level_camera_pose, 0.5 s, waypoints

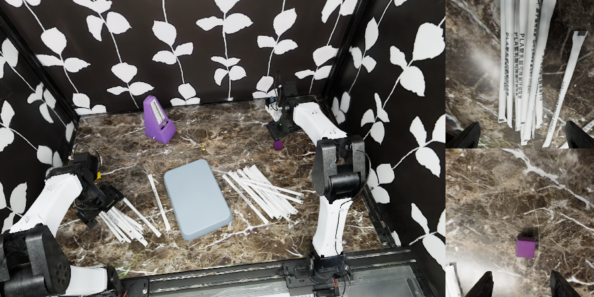R 188 770 603, -7 94 33, 91 -8 41, 56. L -393 797 309, 0 100 -1, 60 0 80, 83. Camera 879, -2 82 57, 100 3 0
R547693401493594533591492541056 L402699327500600499560500580083

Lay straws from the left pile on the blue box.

R552702401493597523596500529052 L402699327500600499560500580084
